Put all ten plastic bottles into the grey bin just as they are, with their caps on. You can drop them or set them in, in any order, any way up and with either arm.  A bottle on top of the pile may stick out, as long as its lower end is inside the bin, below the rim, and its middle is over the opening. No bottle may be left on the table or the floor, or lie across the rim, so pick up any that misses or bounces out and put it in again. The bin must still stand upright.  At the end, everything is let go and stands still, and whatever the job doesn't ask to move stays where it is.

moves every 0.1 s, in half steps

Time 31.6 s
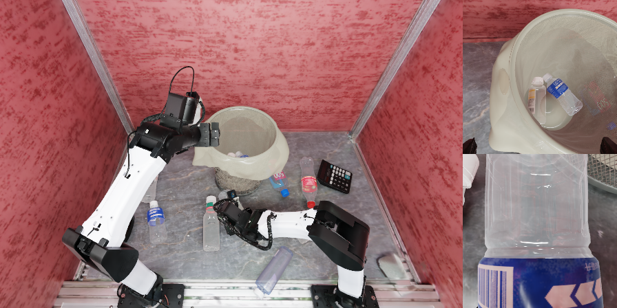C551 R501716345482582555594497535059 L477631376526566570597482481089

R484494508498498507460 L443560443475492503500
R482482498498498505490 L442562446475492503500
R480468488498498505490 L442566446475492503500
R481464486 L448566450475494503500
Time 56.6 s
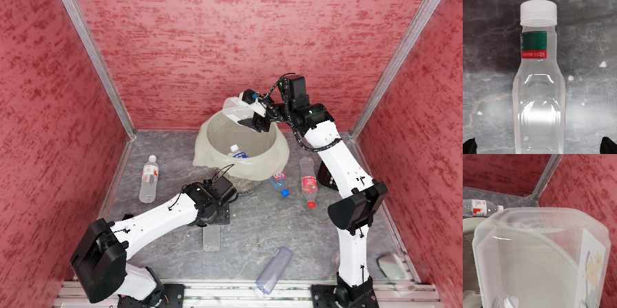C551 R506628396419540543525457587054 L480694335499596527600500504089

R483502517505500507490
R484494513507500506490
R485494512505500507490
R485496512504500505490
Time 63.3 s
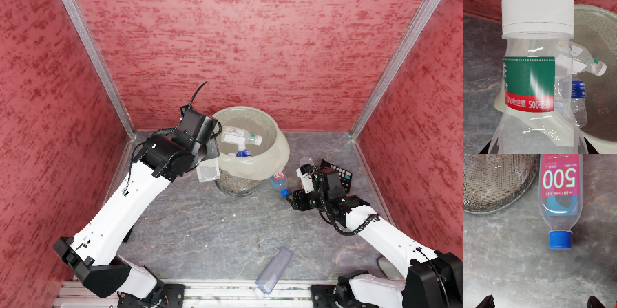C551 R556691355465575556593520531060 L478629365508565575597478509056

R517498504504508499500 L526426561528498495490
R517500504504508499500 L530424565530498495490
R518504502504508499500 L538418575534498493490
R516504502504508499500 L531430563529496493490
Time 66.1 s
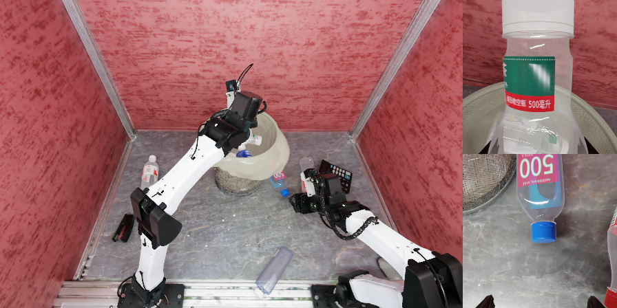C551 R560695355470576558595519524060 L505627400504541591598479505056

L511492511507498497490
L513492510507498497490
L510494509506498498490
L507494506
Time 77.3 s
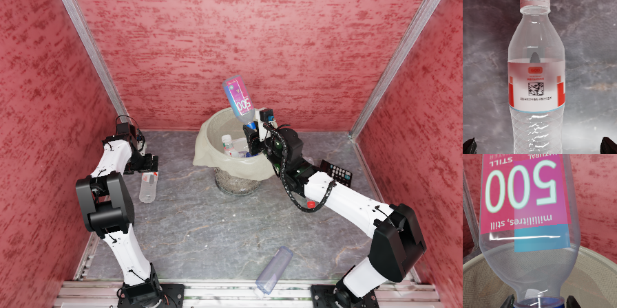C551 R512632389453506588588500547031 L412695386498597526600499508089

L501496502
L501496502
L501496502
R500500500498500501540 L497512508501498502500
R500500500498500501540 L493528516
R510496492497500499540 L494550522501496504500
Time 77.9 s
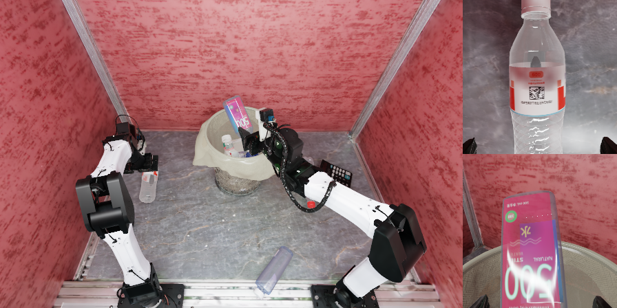C551 R512632389453506588588500547070 L411695387498596528600500508089

R517494483496502500523 L492574524
R534492476488504498517 L495594521496496500500
R546494475483506496508 L497604520494498500500
R562504478474508495500 L498594518494498500500
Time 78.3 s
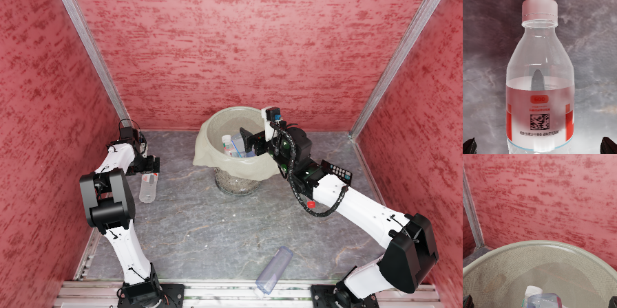C551 R517627384454508588589501546089 L410704390497596529600500510089

R574514481467512494500 L500580517
R583524480460512492500 L499566513
R581526477457512494500 L501560508
R559522481464508495500 L501554502494500500500
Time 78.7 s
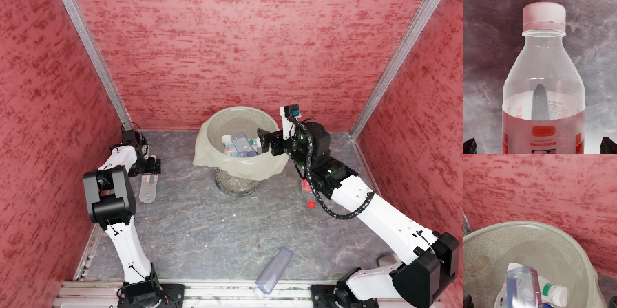C551 R531627381462522590592505538089 L410708393497595530599500510089

R558530477464508495500 L503550497491500499460
R561540474460508496500 L502548495491500499460
R556540478464508497500 L503546492491500499460
R560542476462508498500 L503544492491500499460
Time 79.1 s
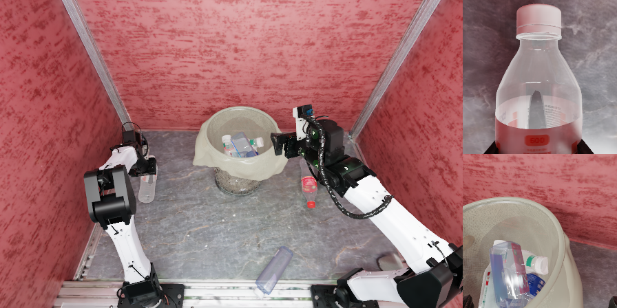C551 R541632378468537587595508531089 L409709394496595531599500510050

R559548475461510498500 L505544491491500499460
R551546478464508497500 L505544491491500499460
R550556480462510498500 L504526490491500499460
R549562483462510498500 L505510485489500500490
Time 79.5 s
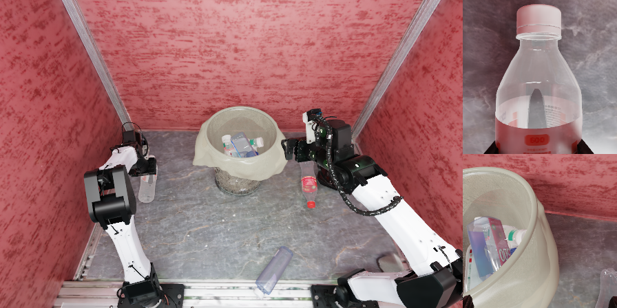C551 R551639376475551582597510523089 L409709394496595531599500510050

R538552487469508497500 L505506485488500498490
R537560490467508498500 L509476484493500498490
R535570495464508497500 L513448484
R528562500469508497500 L513446489
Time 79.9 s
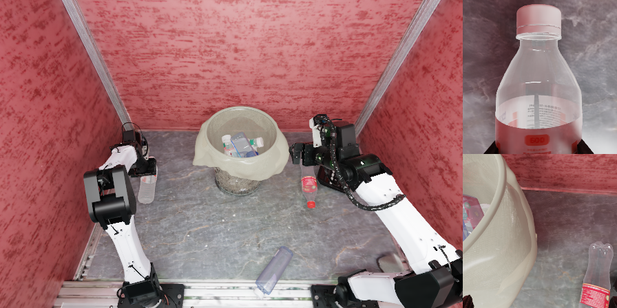C551 R558646374480562576598511516089 L410708392497596528599500511050

R525570503469508497500 L523422497506502500490
R524572501469508497500 L534406504514502499490
R525566503473508498500 L535406508516502498490
R525572503471508497500 L540402510518502497490
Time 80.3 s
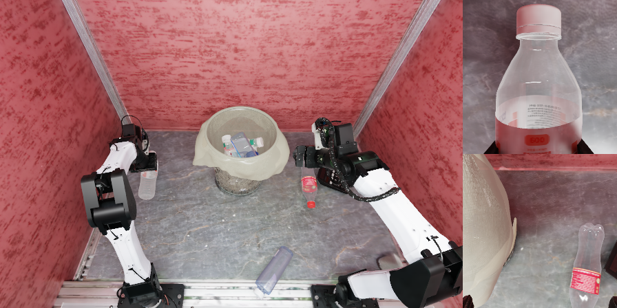C551 R563653374485570570599510511089 L413698392497594533600500510050

R522576500471508497500 L543404511518502497490
R522580500468508495500 L547408509517502495490
R521580498469508497500 L551402510521504494490
R521580498469508497500 L553400509523504493490
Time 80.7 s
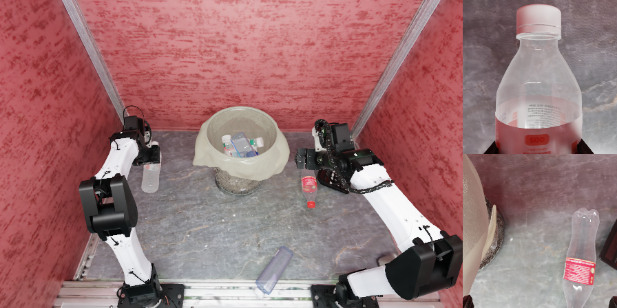C551 R566661375489577563599509506089 L420686394498591541600498508050

R522578496469508497500 L554396507523504493490
R515566494473506498500 L541418505517502495490
R514564492475506497500 L542418507519502495490
R514562492476506499500 L545418504519502495490
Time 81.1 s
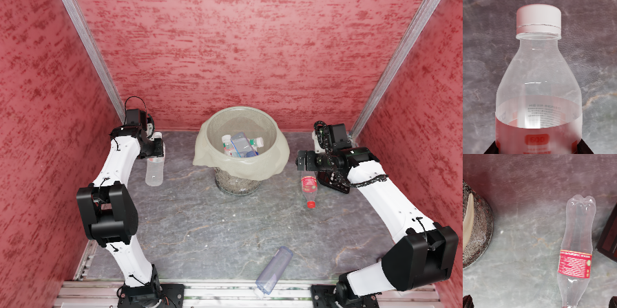C551 R568666375492581558600508503089 L426676395500588548600496507050

R519568493473508498500 L551406504521502494490
R517566493473506498500 L545410504519502495490
R516566492473506498500 L543404505522502496490
R516564492475506497500 L542406503522502496490
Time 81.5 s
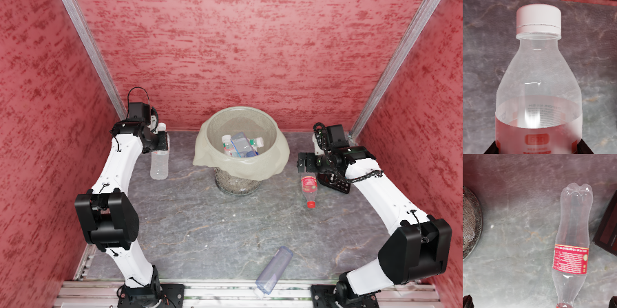C551 R570671376494585553600507500089 L432665396502583556600494505049

R518564491475508497500 L548402501524502495490
R514558492477506496500 L541414501520502496490
R515560490475506497500 L539410500523500497490
R517560489475506497500 L539408502523500497490
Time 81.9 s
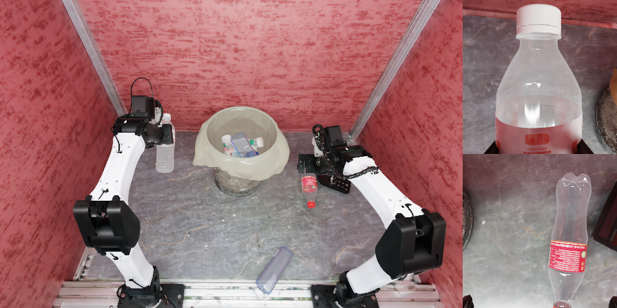C551 R572676376496588548600506498089 L439655397506578563600491502049

R520560490475508497500 L546400501525502497490
R517554489478508498500 L537410501523500497490
R515552490480506497500 L536408499525500497490
R515550490480506497500 L538408498525500497490
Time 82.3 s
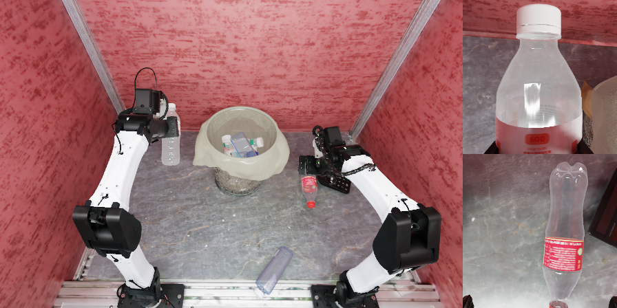C551 R574679376497590544600506495089 L446644397508571570599489500049

R517554489477506496500 L545398499526500496490
R515554488477506496500 L536410499525500497490
R515552488479506495500 L538412498525500497490
R515546488480506497500 L540414499525500497490
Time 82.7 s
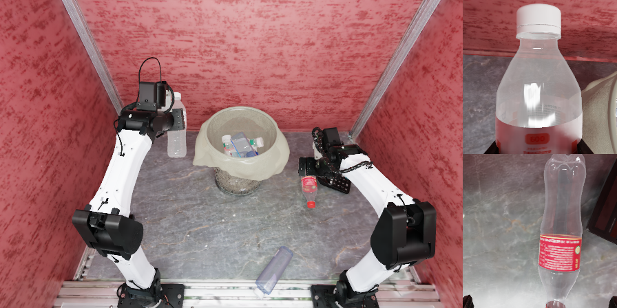C551 R575683376499591541600504494089 L453634398510564576599488497049

R517548489480506497500 L551402504531500496490
R515546490480506497500 L542416503526500496490
R513544489480506497500 L543424506526500496490
R513542489481506497500 L547420511528498495490
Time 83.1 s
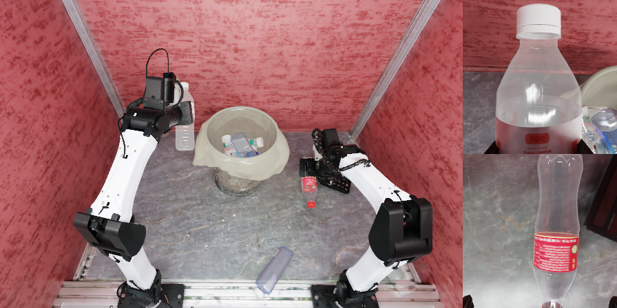C551 R576686376500593537600504492089 L461624397512557581599487494049

R513540489481506497500 L558410516534500493490
R513538490481506497500 L552422518530500495490
R513538489481506497500 L557442525526498494490
R513536490482506498500 L566456530525496497490
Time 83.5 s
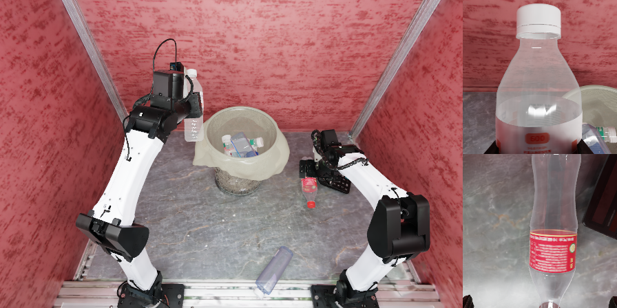C551 R577688375501594534600502491089 L470614397515546588599486490049

R512534491484506498500 L579458531526498496490
R512530491484504498500 L566462526524498495490
R510530492484504498500 L560474528522496496490
R510530492484504498500 L565484528521494498490
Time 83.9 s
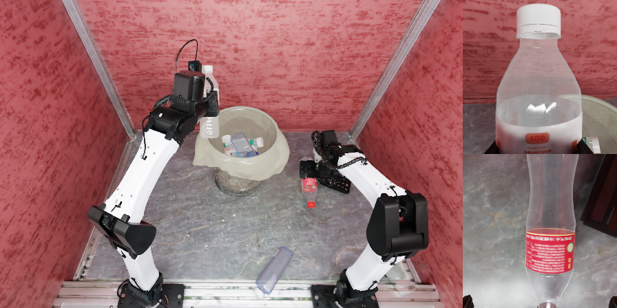C551 R578690375502595533599502490089 L481612399517540590598486488049

R510530492486504497500 L576496530520492501490
R510526492486504497500 L567502527515494500490
R508524493487504499500 L554512522512494502490
R508526493487504499500 L535514518511492500490
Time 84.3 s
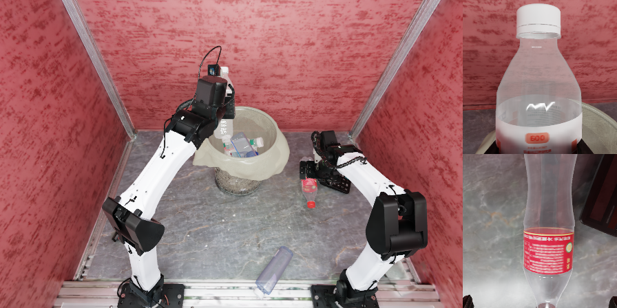C551 R578691375502595532599501489089 L492615401516537592599489487049

R508526493487504499500 L529514514509492501490
R508524493487504499500 L531520513507494502490
R508524493487504499500 L532516511507496502490
R508524493487504499500 L522514513507496502490
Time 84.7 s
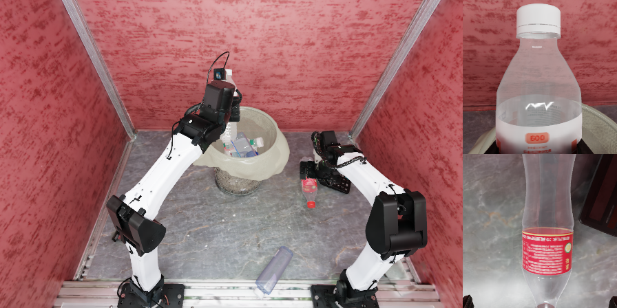C551 R579692375502595531599501489089 L496618401514535592599491488049

R506522493487504499500 L519516514505496502490
R506518493488502498500 L518516512
R504508494493502498500 L519516510
R503502497 L520520507503498501490
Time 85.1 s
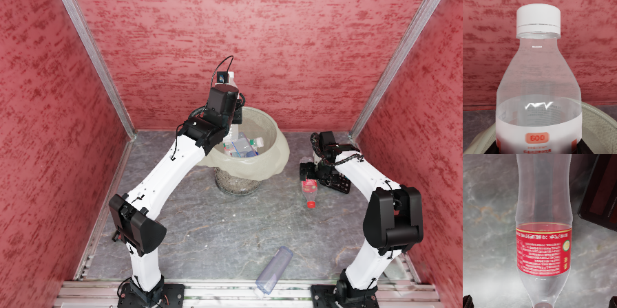C551 R579694374503597526599500488089 L497621401513535593599492489049

L519518505
L517512506503498501490
L514506507
L512502508
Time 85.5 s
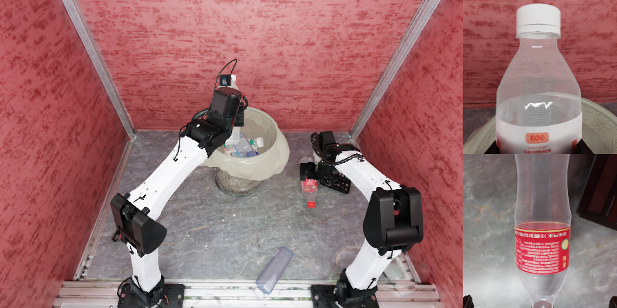C551 R579694374503597525599500487089 L498622400513536592599493489049

L510502509
L510502509
L510502509
L510502509
